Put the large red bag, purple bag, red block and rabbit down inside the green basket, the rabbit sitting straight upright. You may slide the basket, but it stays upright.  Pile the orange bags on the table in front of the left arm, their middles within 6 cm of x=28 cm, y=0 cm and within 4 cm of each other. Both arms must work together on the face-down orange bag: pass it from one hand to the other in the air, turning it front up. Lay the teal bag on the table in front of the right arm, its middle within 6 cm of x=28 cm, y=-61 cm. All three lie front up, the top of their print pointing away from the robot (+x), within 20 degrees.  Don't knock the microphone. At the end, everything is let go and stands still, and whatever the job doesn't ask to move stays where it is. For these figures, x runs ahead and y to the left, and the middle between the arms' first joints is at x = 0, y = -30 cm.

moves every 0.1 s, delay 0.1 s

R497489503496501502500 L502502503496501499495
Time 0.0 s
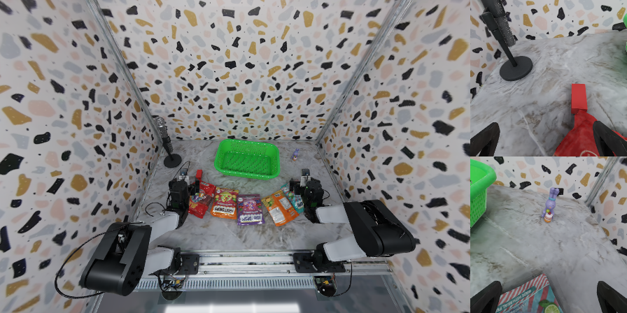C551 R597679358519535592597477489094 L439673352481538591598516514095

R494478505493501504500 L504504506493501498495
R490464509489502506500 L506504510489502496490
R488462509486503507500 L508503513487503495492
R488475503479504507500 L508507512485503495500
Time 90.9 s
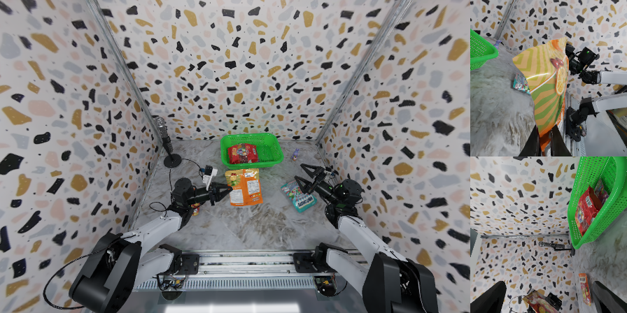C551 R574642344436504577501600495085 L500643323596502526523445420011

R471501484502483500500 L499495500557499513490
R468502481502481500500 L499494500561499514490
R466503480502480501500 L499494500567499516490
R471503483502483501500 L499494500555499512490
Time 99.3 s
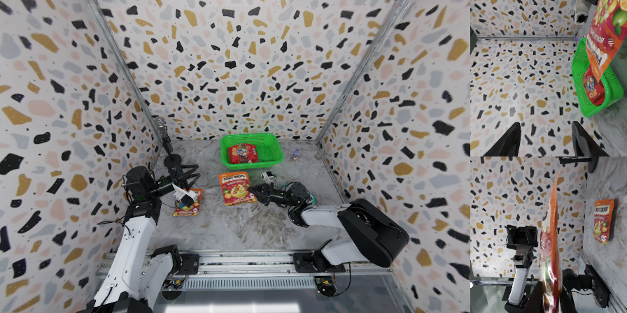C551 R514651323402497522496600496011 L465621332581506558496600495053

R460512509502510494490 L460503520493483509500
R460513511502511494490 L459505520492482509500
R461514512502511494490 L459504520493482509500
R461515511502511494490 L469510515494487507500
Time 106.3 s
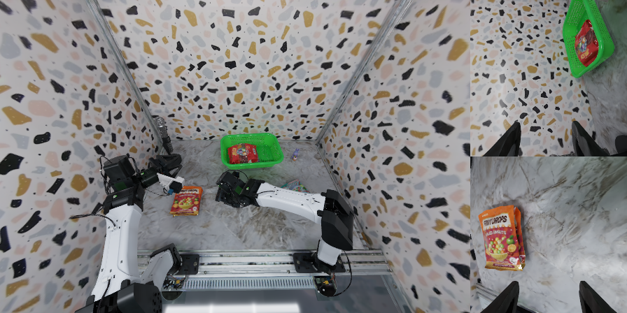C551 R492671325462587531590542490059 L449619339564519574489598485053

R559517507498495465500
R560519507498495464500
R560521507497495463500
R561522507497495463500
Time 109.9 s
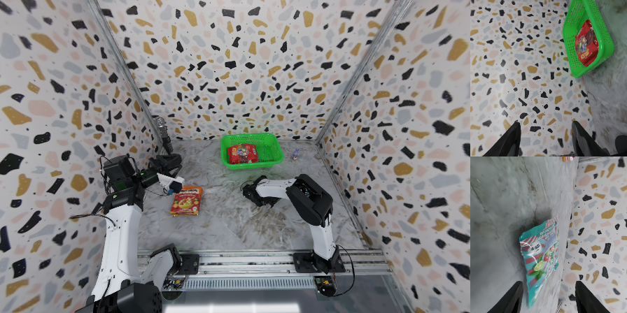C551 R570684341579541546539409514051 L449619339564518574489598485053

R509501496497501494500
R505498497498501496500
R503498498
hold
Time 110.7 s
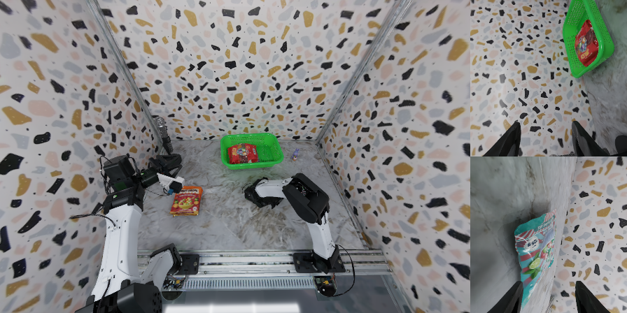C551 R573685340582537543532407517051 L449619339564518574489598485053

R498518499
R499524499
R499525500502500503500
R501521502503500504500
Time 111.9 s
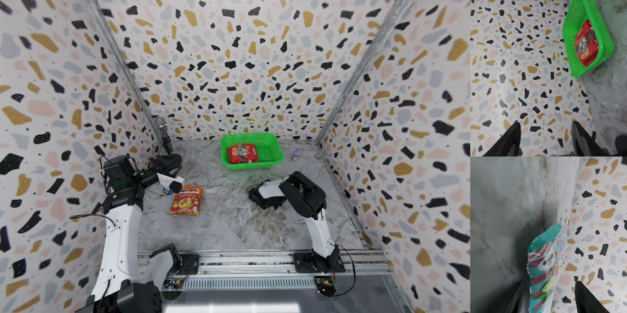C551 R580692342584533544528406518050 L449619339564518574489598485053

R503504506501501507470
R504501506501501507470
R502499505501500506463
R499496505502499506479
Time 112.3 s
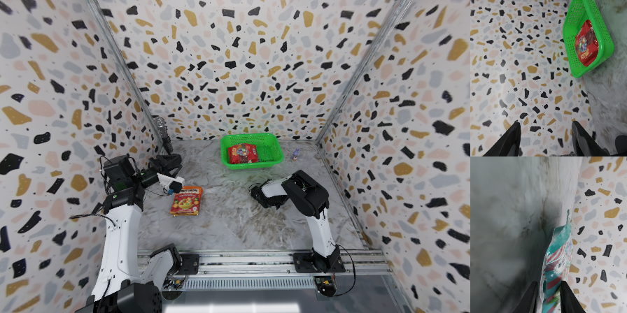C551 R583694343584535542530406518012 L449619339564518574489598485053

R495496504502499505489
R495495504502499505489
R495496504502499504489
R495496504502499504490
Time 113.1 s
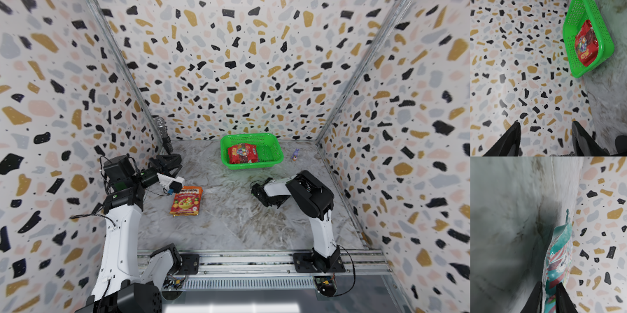C551 R582693344582537543533407517012 L449619339564518574489598485053

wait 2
R500489500
R500479500
R500464501500497499490
R502453502500493497490
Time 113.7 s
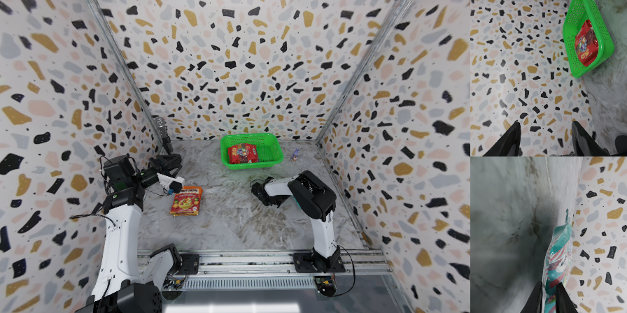C551 R582689344581539544536408515012 L449619339564518574489598485053

R503453503499486494490
R504457505499479491490
R502462510501475490490
R497464517503473490490
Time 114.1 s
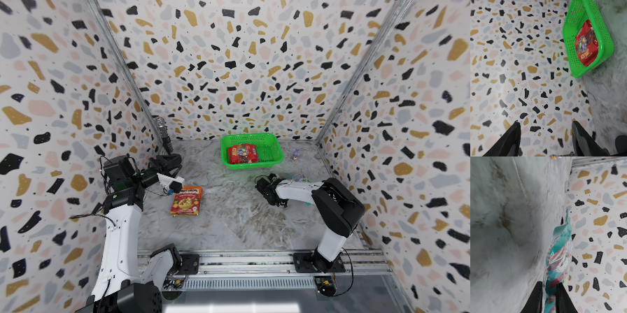C551 R584676343573539556533408522012 L449619339564518574489598485053

R490464523506472491490
R486464525507472492490
R481466525508472493490
R476467525508472495490
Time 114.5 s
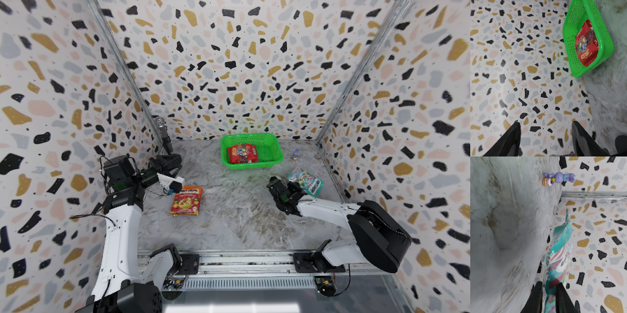C551 R584670344559534573521406527012 L449619339564518574489598485053

R472470523509471497490
R469471521509471499490
R466474518509470500490
R464475516509470502490
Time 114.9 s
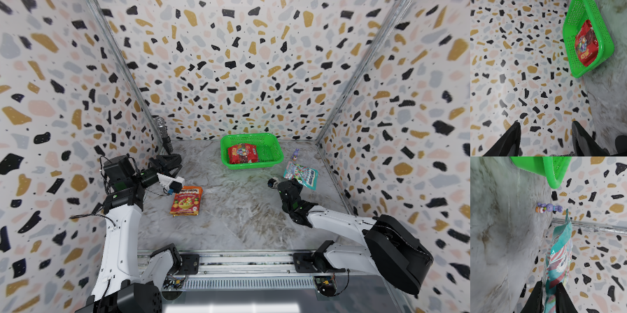C551 R578665348536530588508405529012 L449619339564518574489598485053

R461479514509469503490
R459481512509469503490
R456482510509469504490
R455481508509469504490
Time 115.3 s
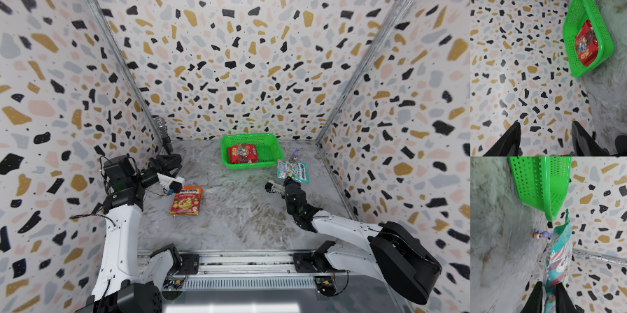C551 R570664349514530594500405530012 L449619339564518574489598485053

R454479505509469505490
R453478503509468506490
R452478500508468506490
R451478499508468506490
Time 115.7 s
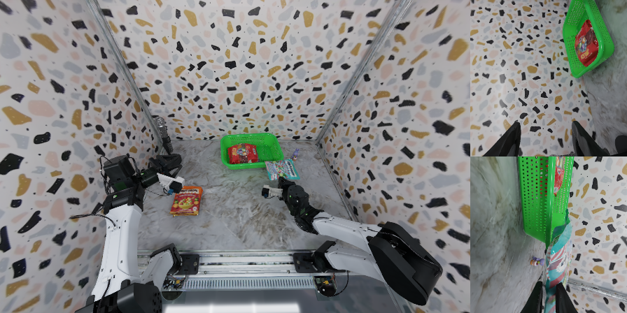C551 R560665349488530595493405529012 L449619339564518574489598485053

R451478496508468506490
R452478494508468506490
R453480492507468506490
R453481490506468505490
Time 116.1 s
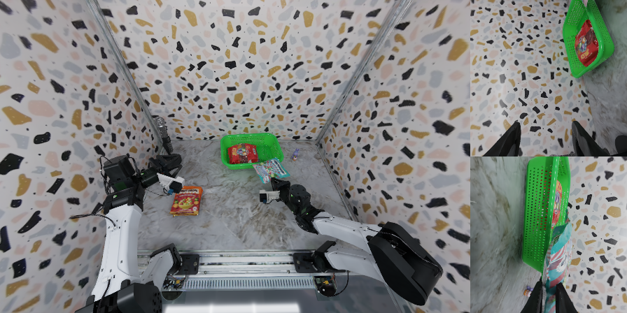C551 R548665346459530586486405527011 L449619339564518574489598485053

R454481488506467505490
R455480487506467505490
R457481486506467505490
R458484484506467504490
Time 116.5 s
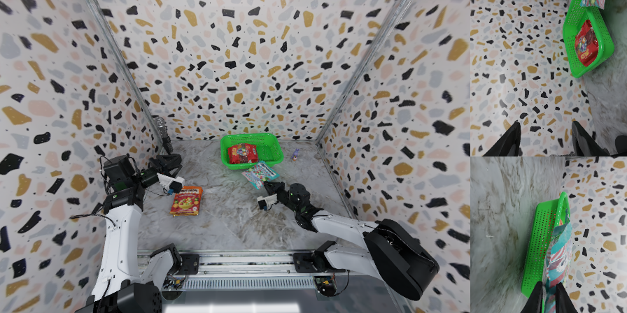C551 R539666342439532573481405526011 L449619339564518574489598485053

R461490481505467503490
R464494479505467503490
R468496476505467503490
R471498475505467503490
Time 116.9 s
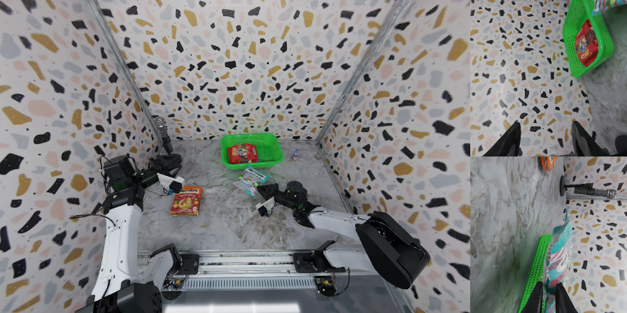C551 R530669336422534552474406521011 L449619339564518574489598485053

R474498473505467503490
R477500472505467502490
R481509474504470502490
R484518476504473502490
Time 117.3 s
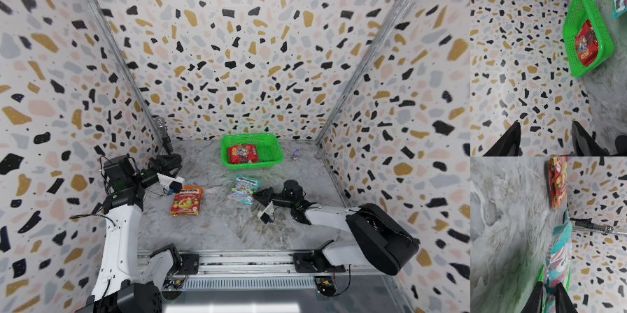C551 R525673327411535529467407514011 L449619339564518574489598485053

R488528484503480503490
R491527491505486505490
R492520497507491506490
R493513499508494507490
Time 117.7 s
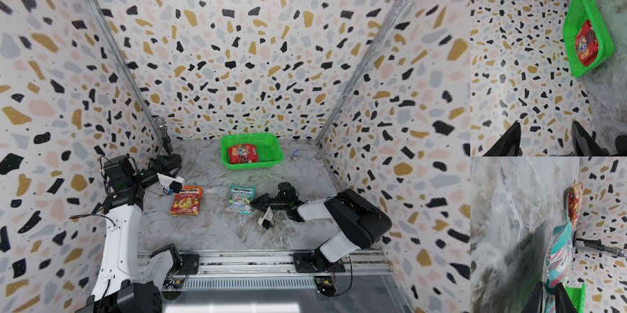C551 R523686322409540513462408513011 L449619339564518574489598485053

R493502501508495508490
R493500501508495508490
R493500501507495507490
R494502499505495506490
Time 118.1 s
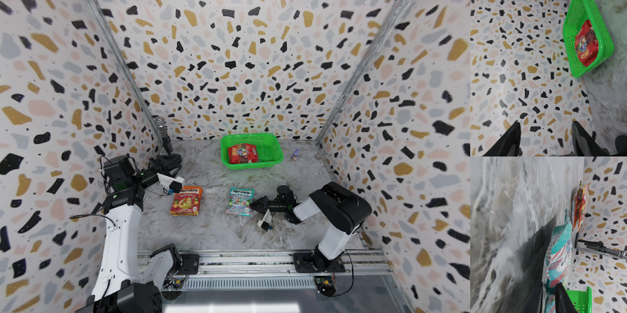C551 R523692323408538514463407510011 L449619339564518574489598485053

R495502498504495505490
R496504497503495504490
R496503497502496504490
R497502496501496503514
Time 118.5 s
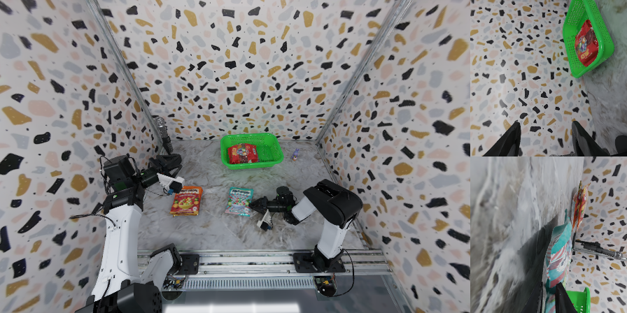C551 R522693323407535514465406506011 L449619339564518574489598485053

R497501496500496503500
R498501496499496503496
R498501496499496503487
R498501496499496503493
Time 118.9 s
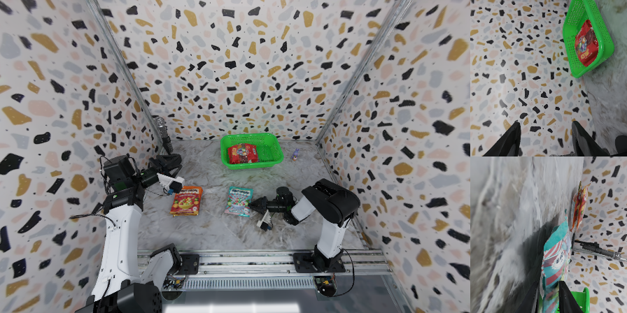C551 R522694323407534514466406505011 L449619339564518574489598485053

R498500497500497502500
R498497499
R498497500
R495496502500501499525
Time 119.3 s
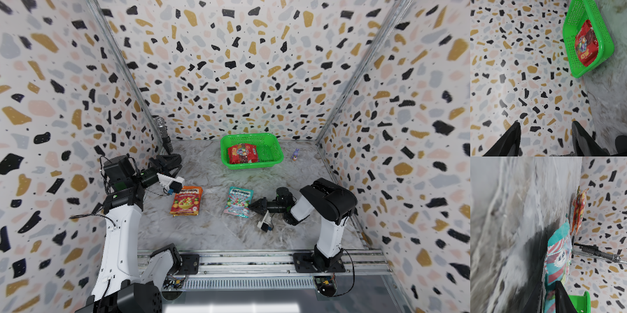C551 R522694322406533511467406505011 L449619339564518574489598485053

R493495503500503497525
R493496503500504496514
R495497502499504497500
R498499503499504497500
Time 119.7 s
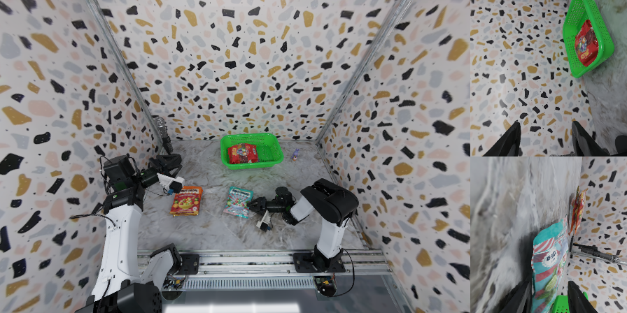C551 R520693322407534512467406504036 L449619339564518574489598485053

R499500503499503498500
R499500503499503498500
R499499502499502498500
R499498502
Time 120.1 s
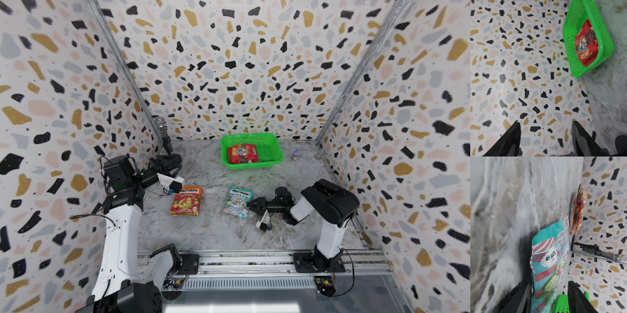C551 R520693322407535513465406506036 L449619339564518574489598485053

R499498501
hold
hold
hold
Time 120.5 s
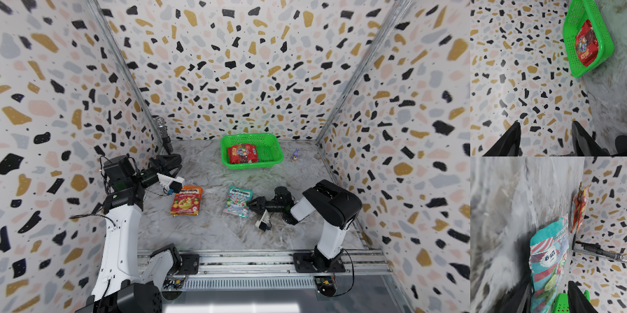C551 R520693323408536514464407506036 L449619339564518574489598485053

hold
hold
R506499499 L502503499496499499500
R512499498 L504507499492498498500
R522496497500500500505 L507513499485495496500
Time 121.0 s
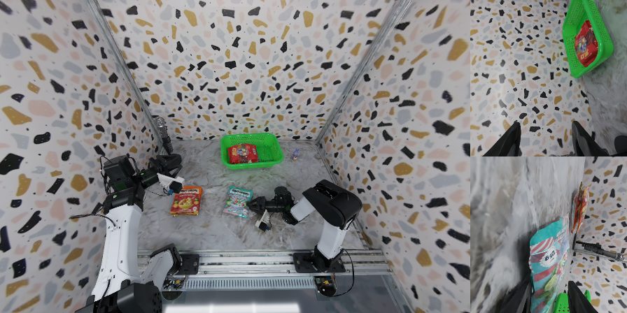C551 R520692323408536514464407507036 L449620339564520574490598483053

R530495494500500500505 L509516499480493494500
R528483493500503499511 L509516499478491493500
R521473491498505497508 L506514500478490493500
R514471491497506497505 L504511500481490494500
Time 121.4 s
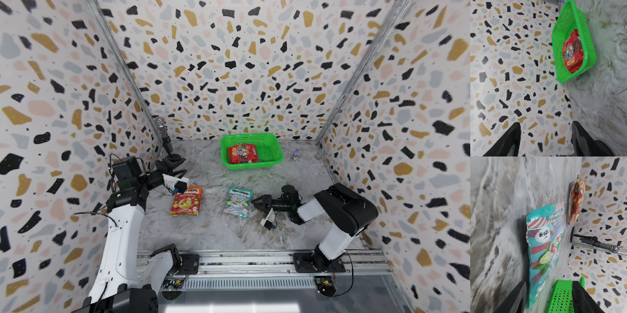C551 R528685324408535519466406505048 L453625338563530571496593464053

R516477498492511498500 L504512500480489494500
R521489504484515500500 L505515500477489494500
R525496510479519502500 L507516500475488493500
R527494516479521505500 L507517501474488493500
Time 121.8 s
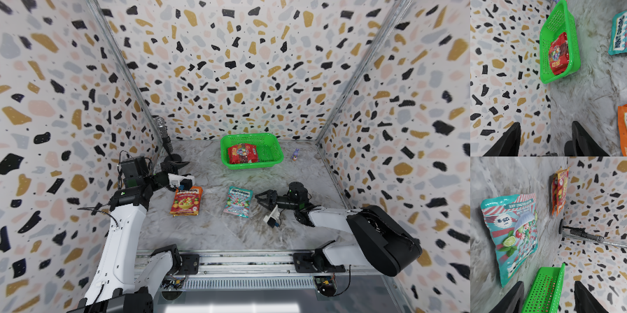C551 R530673325409532527469405508049 L456629337561540569503585448053

R527494519479522508500 L506520501473487492500
R527493521480522509500 L506521501472487492500
R527494522480522510500 L506520500473487492500
R526494523481522510500 L507519500473487492500
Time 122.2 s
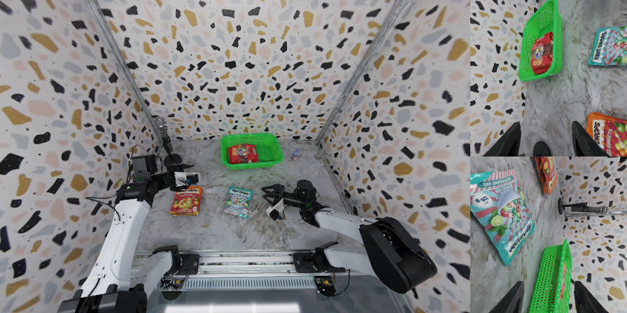C551 R539667332414530542482406530049 L460636336558554560515566426053

R527494525482522511500 L508519500473487492500
R527494527483523511500 L508518500473487493500
R528494529484523511500 L508518500474488493500
R528492531485523511500 L508518499474488493500
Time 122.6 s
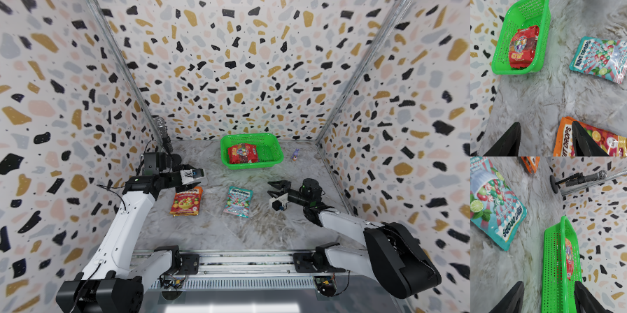C551 R546666339421529554500412547049 L464643336558565550526543414053

R529494532486523512500 L509518499474488493500
R530496532486523512500 L510517499474488493500
R530499532485523512500 L510516499474488493500
R531500533486523511500 L510516499474488492500
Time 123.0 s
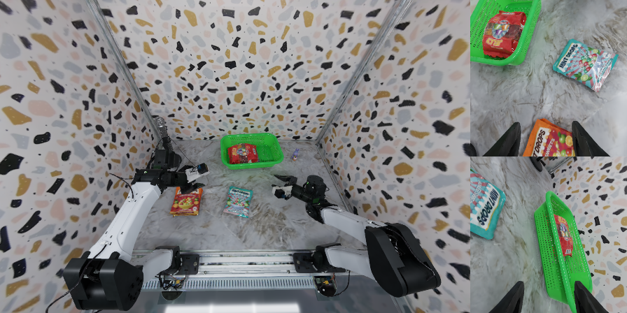C551 R553663346430529565518419556049 L467648335558572538535520409053

R531501533486523511500 L511517499474489492500
R532504532485524511500 L512517498475489492500
R533506532484524511500 L514515498475490492500
R533507532484524512500 L515513498475490491500
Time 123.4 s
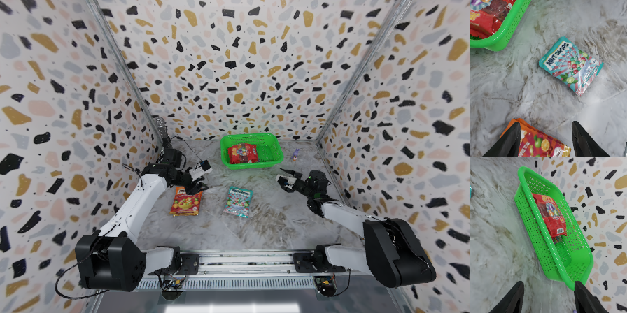C551 R560662355442531575538429559049 L470655334559576525545494411053

R534507532485524512500 L516513498475490490500
R534508531485524512500 L516514498474490490500
R535508530485524511500 L517514497474491490500
R535507530485524511500 L517513498474491490500
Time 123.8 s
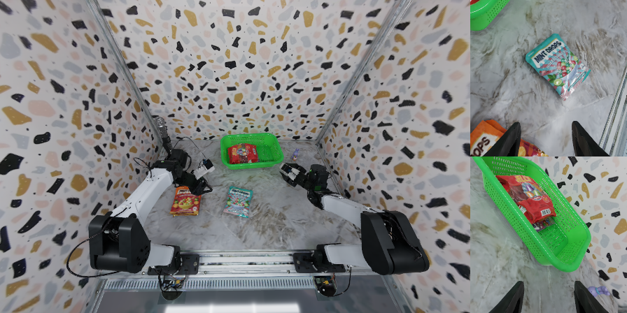C551 R568662365455535582558442557049 L474661333563577512552470420053

R535508529484524511500 L517512497474491490500
R535510528484524511500 L517512497474491490500
R535513527483524511500 L518512497474491490500
R535515527483524511500 L518512497474491490500
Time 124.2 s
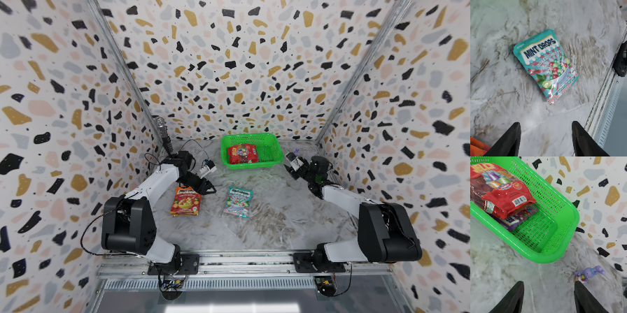C551 R578661375470543585577458548049 L478667332569572498556445438053

R535517526483524512500 L518512497474491490500
R535518525484524512500 L518512498474491489500
R535519524484524511500 L518512498474491489500
R535520523484524511500 L518513498474491489500
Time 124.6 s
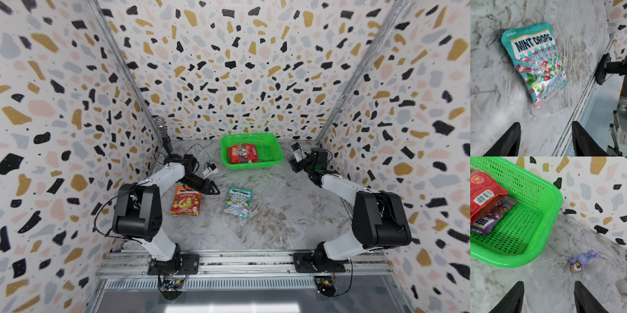C551 R585663383481551584589472537049 L482672332574566488556429457053

R535521523484524511506 L518514498474491490500
R535524522484524511506 L517517499474491490500
R532526519485523510505 L515523499480493492500
R528526514486520508500 L512525498487495494500
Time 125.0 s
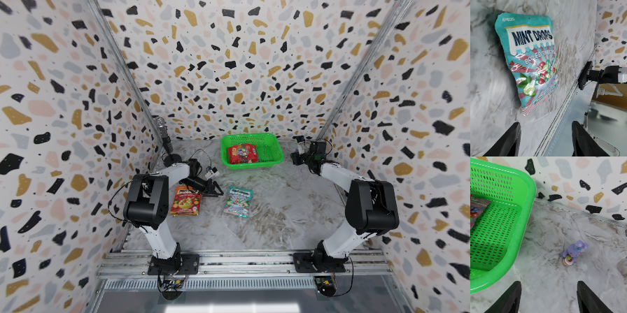C551 R594666392494561579598487518055 L486679331581555480552416483053

R524524509488517507500 L510524497493498496500
R521520507490513505500 L508520498496499497500
R520518507491512504500 L506513500497499497500
R519517507492511504500 L504508499497499498500
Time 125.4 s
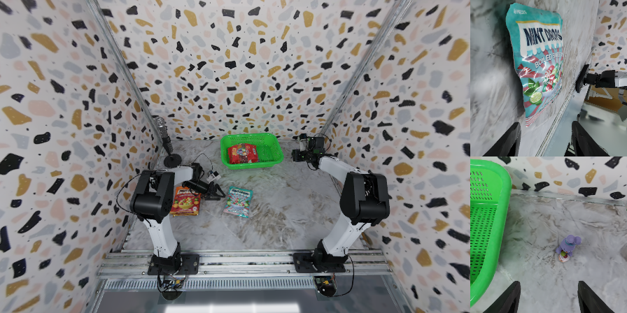C551 R597669395499568574600495506056 L488685331583552479551415487053

R517517506493510503500 L504504499497500498500
R517517505494509503500 L503504497497500498500
R516517505494508502500 L503504497497500498500
R517516506494508502500 L503504497496500499500
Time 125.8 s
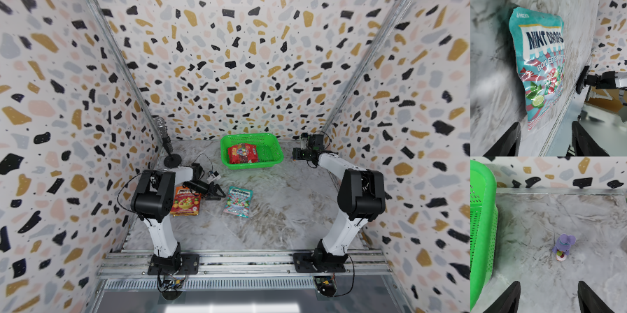C551 R599671397501571571600499500056 L488685331583552480550415487053

R517515507494508502500 L503504496496500499500
R515514504495506501500 L502502497
R512513502496505500500 L501500498
R511513500497503500500
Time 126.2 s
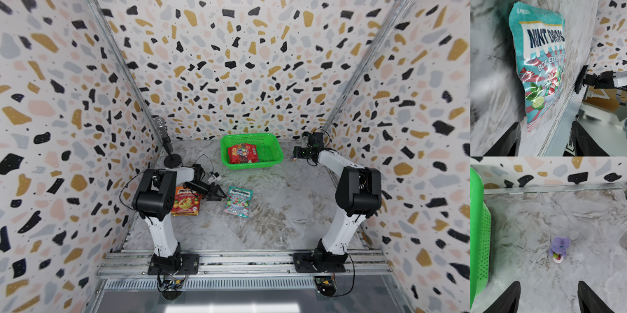C551 R601672399503573568600501494056 L489686331584550479549414489053

R510512501498503499500
R510511502
R510511502
R508509502
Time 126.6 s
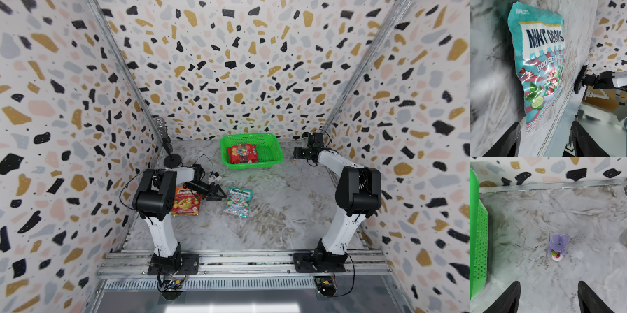C551 R602674398504574567600501493056 L489686331584550479549414490053

R506505502
R503499502
R500497503
R500496503
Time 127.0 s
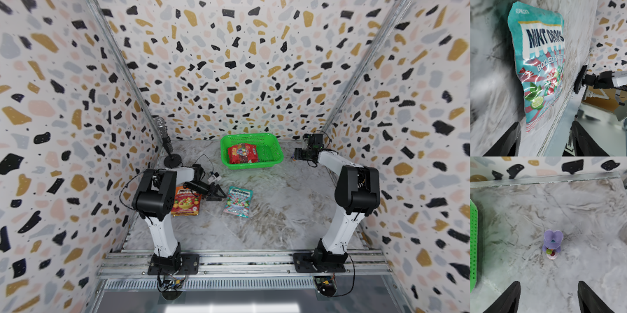C551 R604676398505575566600500492056 L489686331584550478549414490053

R500497503
R500498502
hold
hold
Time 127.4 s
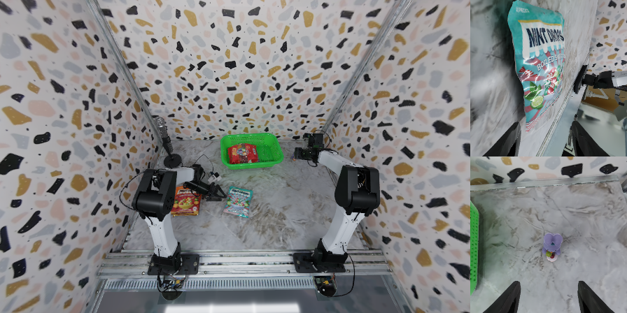C551 R604675399505574567600500492056 L489686330584550478549414490053

hold
R502503506 L501509500
R505506512 L502518500501501500500
R505516520 L504522501
R505525522 L506522502
